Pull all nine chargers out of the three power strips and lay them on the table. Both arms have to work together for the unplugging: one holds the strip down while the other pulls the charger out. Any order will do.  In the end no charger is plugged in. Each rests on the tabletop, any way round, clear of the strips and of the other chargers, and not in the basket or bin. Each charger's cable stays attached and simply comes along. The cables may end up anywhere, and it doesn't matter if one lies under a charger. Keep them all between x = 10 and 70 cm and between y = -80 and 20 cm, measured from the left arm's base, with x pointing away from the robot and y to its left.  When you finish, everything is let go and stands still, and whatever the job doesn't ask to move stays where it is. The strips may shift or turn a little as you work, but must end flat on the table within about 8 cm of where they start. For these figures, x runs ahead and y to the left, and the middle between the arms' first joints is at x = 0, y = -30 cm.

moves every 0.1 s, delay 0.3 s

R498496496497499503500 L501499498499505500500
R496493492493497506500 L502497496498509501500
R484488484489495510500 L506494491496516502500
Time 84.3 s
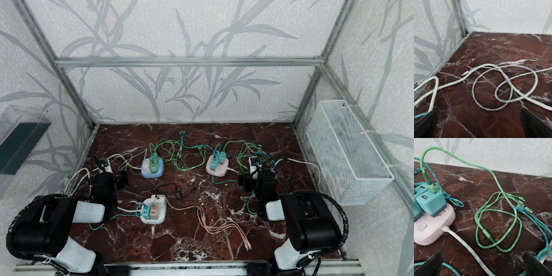C550 R546710376485544588598495519094 L395707370462538585593514535094

R472483479487493514500 L509490488496520502500
R472488482488494513500 L510492490496519502500
R465494480486493513500 L514495488495520502500
R462499477484493513500 L516499486493522502500
R463497479485494513500 L515499485493520502500
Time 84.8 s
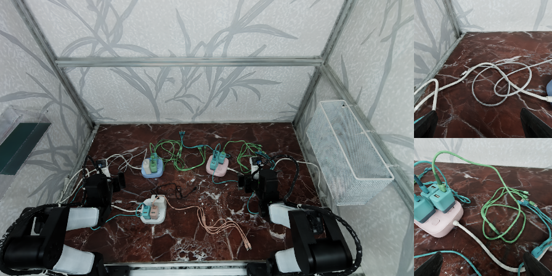C550 R542706370478550584597506522094 L395703367473539588596515522094

R461492480486494514500 L515497484494521502500
R459491480486494514500 L517500483493523502500
R461492481487494513500 L516500484493521502500
R460492480487494514460 L518499483493523502467
R459491479486495515460 L520497484494524502467
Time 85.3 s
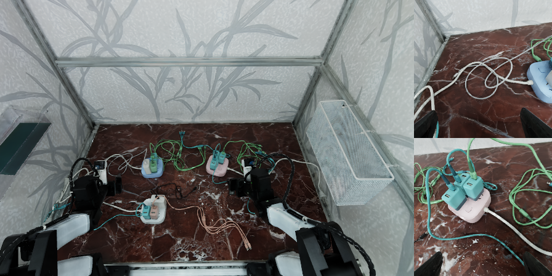C550 R529707362465561571594523526094 L397701363491544589598518501094

R461490481488495514470 L517494486495522501482
R458488482488495514492 L518489488497523501500
R457488482487495515500 L519488487497524501500
R460488483488495514500 L518489487497522501500
R459491482487495514500 L520489485497523501500
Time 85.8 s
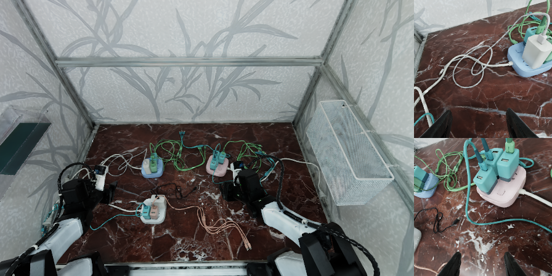C550 R515707353452566558588540526047 L401701356510552585596518478062

R457494481485495514500 L521490484496524501500
R459494482486494513500 L519490485497522501500
R457492482486494514500 L519490484497523501500
R455490482486494515500 L521492481497523500500
R457490483488494514500 L519493482497522500500
